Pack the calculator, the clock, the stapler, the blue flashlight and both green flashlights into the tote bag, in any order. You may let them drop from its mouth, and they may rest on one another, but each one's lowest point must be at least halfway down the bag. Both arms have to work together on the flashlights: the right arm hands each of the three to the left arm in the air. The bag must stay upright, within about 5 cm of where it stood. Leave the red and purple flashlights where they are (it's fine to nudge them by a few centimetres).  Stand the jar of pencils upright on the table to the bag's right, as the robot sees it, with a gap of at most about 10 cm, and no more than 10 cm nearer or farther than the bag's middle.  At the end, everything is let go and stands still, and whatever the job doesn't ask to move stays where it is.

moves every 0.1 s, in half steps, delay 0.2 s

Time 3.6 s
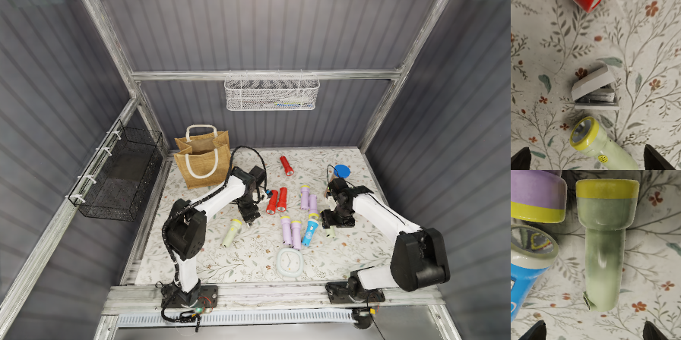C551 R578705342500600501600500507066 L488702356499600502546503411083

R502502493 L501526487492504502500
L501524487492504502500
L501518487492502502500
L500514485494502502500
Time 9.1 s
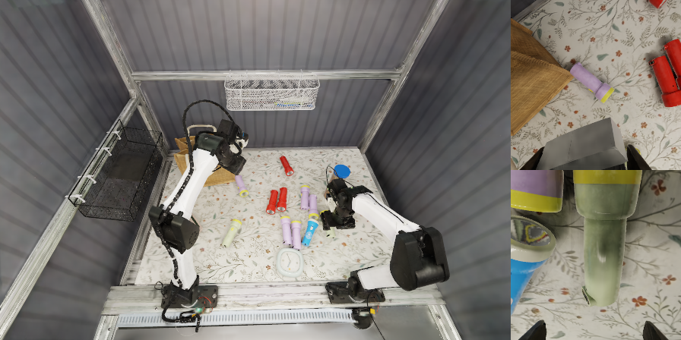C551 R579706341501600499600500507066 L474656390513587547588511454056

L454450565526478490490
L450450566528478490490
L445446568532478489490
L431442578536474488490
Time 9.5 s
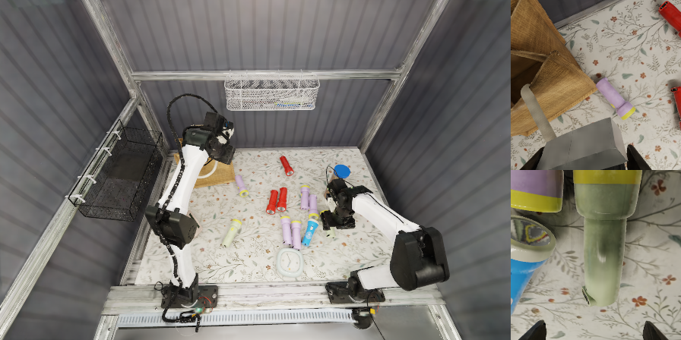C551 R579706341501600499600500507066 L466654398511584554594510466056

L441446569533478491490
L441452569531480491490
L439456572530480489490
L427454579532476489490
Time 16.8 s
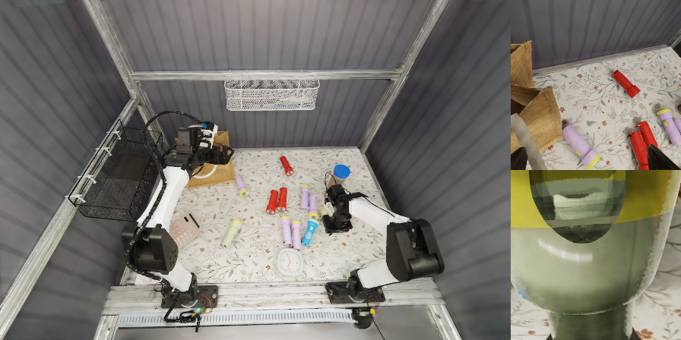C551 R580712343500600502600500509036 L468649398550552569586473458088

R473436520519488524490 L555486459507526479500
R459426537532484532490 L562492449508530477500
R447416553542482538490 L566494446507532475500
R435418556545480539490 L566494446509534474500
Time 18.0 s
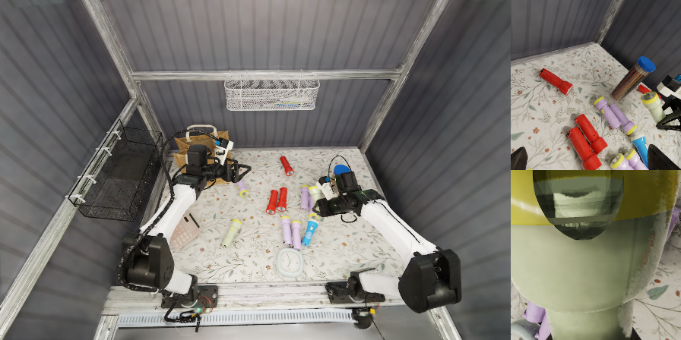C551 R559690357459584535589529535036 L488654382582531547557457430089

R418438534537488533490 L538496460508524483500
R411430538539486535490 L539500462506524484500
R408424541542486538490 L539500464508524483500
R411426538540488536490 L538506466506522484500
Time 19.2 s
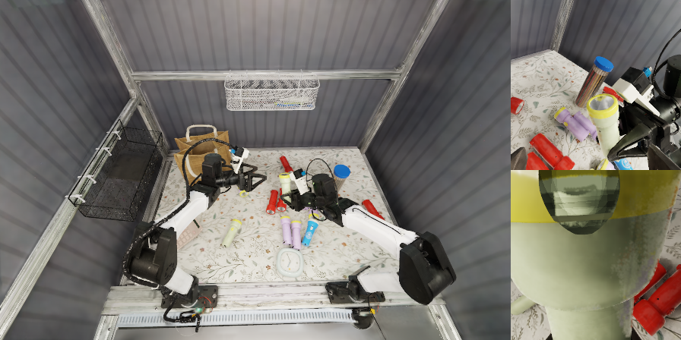C551 R524681366427549548568539563036 L505656375593516532536456417089

R426440540528498525490 L527520507
R442434536526500524490 L520514505
R459422531525500522490 L525512507
R471418523525500520490 L529510508
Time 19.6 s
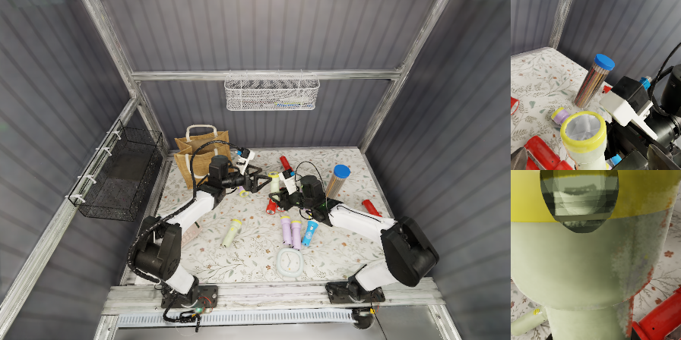C551 R515683369424543548564539566036 L509659376593517532536455418089

R478424519522500519490 L531510508
R480432516519500515490 L523504506
R481436514517500516490 L519500507
R481438512517500514490 L519498507
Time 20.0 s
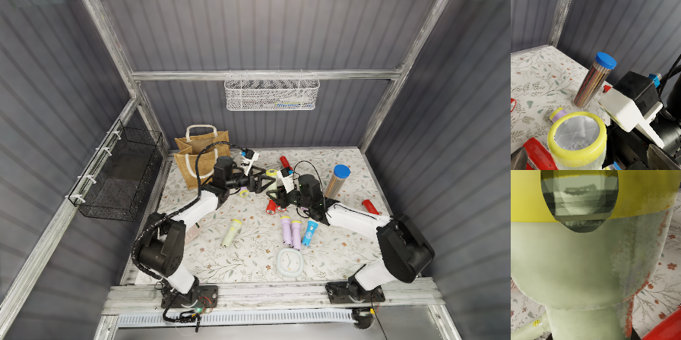C551 R513681371423540550563538567036 L513661377593518531536455418089

R482444511515498515490 L523500508
R487460506511498509490 L524504505
R495476504506500507490 L523504506
R498490499 L516502506
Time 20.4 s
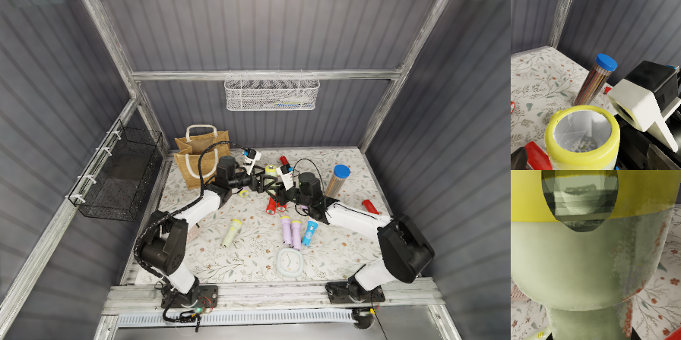C551 R511674373421533552562537569036 L515661378593518532536455418089

R499498498 L512500505
L509498504
L509498502
L508500500
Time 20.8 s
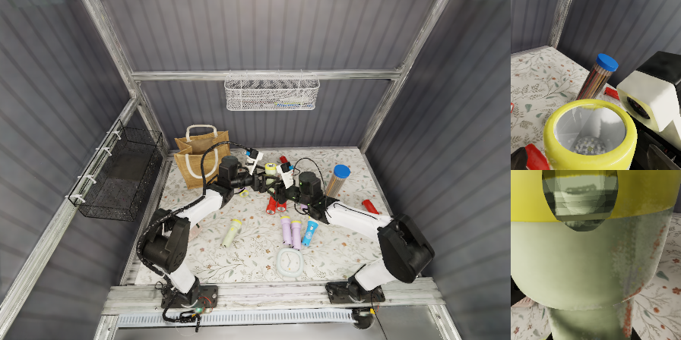C551 R511673373421531553561537570036 L516662378593518532537455418089

L508500500
L506500500
L504500501
hold
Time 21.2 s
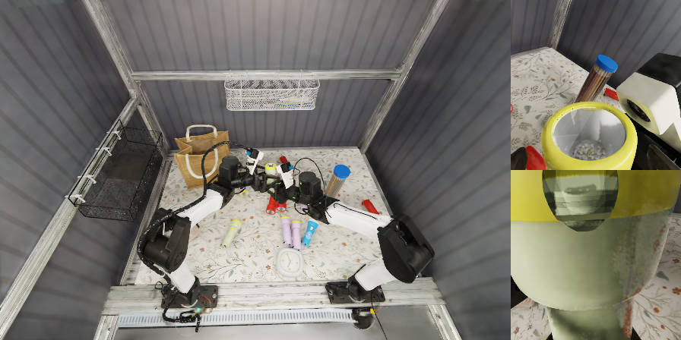C551 R511673373421531553561537570036 L517662378593517532536455418089

hold
hold
hold
hold
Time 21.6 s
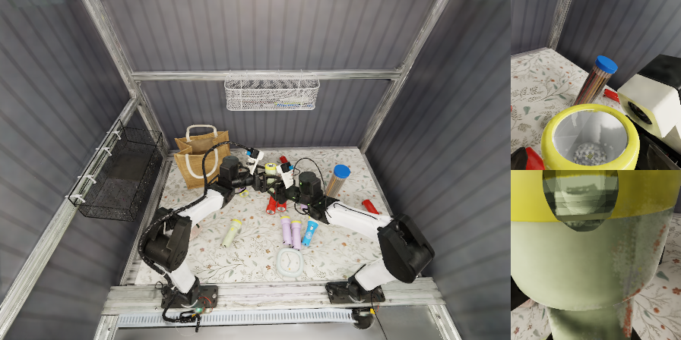C551 R511673373421531553561537570036 L517662379593516532536455418089

hold
L499502498498500501460
L499502498498500501460
L499502498498500501460
L499502498500500500460
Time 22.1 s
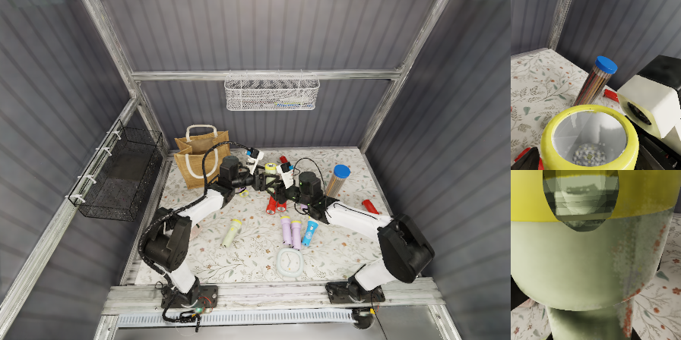C551 R511673373421531553561537570036 L517662379593516532536455418050

L498502501498500501460
L498502501498498501460
L498502501498498501460
hold
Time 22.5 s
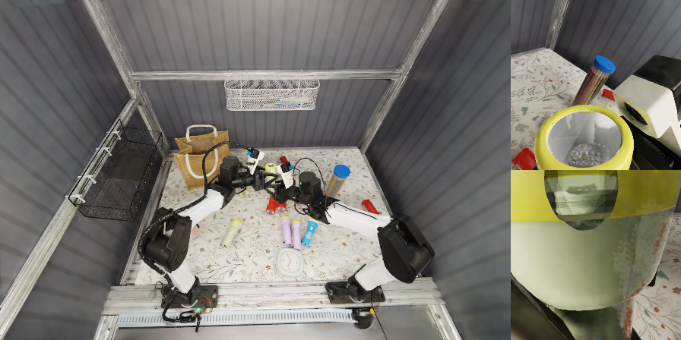C551 R511673373421531553561538570036 L518661378594516531535455418043

hold
R499500498500500500523
R501500498500500500523
R501500498500500500521
R500506500
R500512500
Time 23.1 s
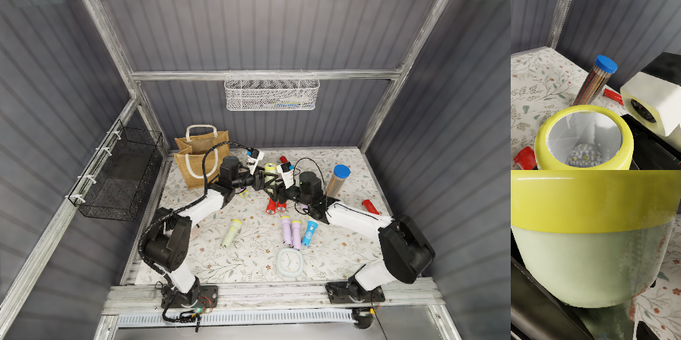C551 R511672373421530553561537570058 L517662378593517532536454419043

R500512500
R500510500
R519506486 L484478503
R537504471 L467456508
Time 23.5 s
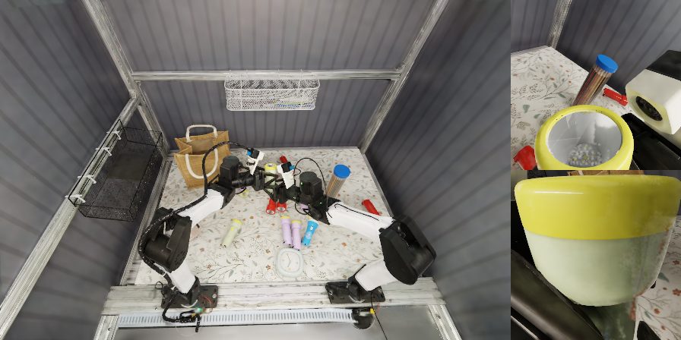C551 R511672373421530553561537570058 L517662378593517532536454419043

R549506461493504498500 L452440520502496501490
R552500462489510499500 L435420533506490505490
R551506469483516499500 L431412536508486506490
R539516483482514497500 L454434520508492506490
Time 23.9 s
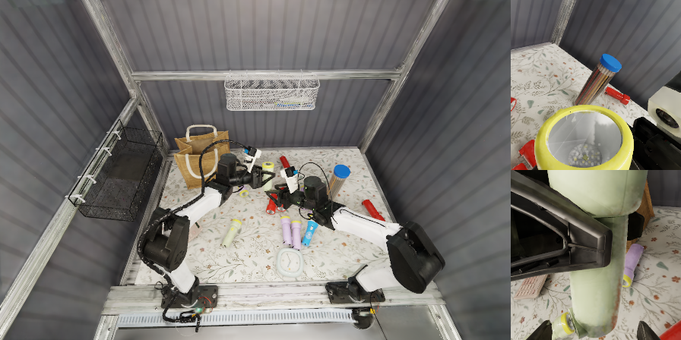C551 R516672366421531552561538570058 L512659382592520535540452422043

R533530491478520496500 L452454522505488509490
R530536496474524495500 L447468534500482515490
R531542491469528494500 L433462550501474516490
R525530493476524496500 L444464543504478513490
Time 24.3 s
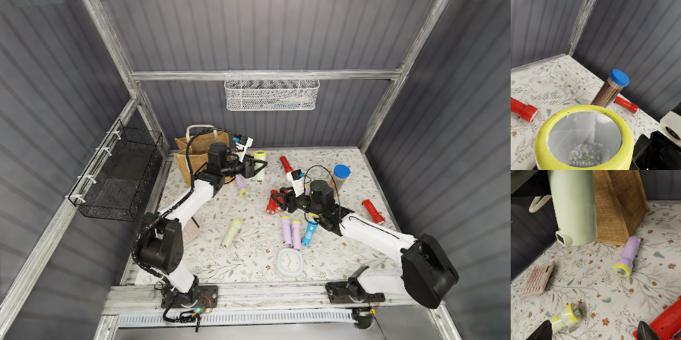C551 R520674363424535555565543563058 L505651387589522541546454424043

R526528488478524496500 L441472542503478516490
R529532485476524496500 L437482543497476518490
R534534480472528496500 L426476553497472520490
R529528485478522496500 L439482547499476517490
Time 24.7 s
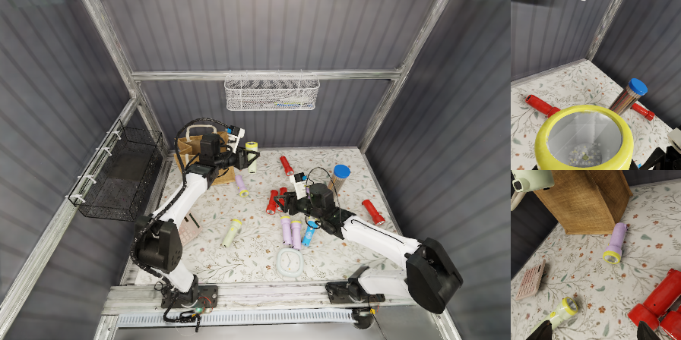C551 R523677361430541558571549551058 L497645393582527551558458430043

R532530482476524495500 L436494545495476518490
R536534479476526495500 L434500546491476519490
R539536470471528494500 L422492554491472519490
R535532475476524495500 L431492543494476516490
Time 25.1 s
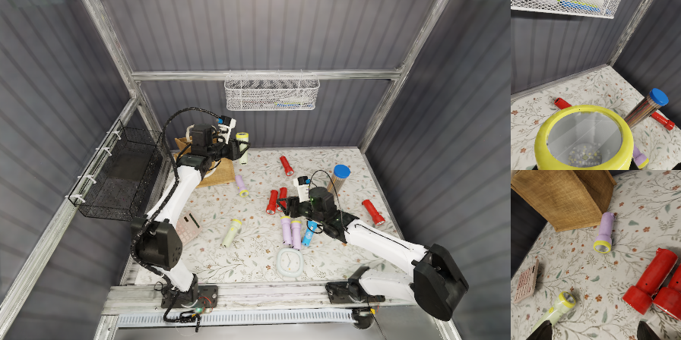C551 R526680358436547560575553539058 L488639400573532561569462438043

R540532474476524495500 L430492539494478516490
R546536470475526493500 L428492538493478519490
R550538463473528493500 L418486547491474519490
R541532469477524494500 L429492535492478517490
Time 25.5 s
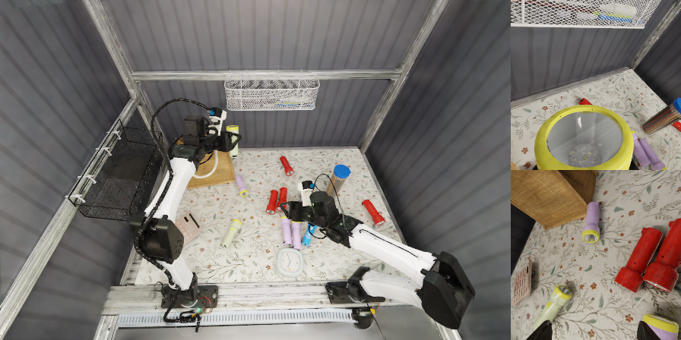C551 R531683354442554561579556526058 L478635407562538568578466448042

R546534466475526493496 L426500534492476517490
R551538460473526491500 L422506533489474520490
R557540452471528492500 L413504544490472522490
R550534463477524492500 L426508534492478517490
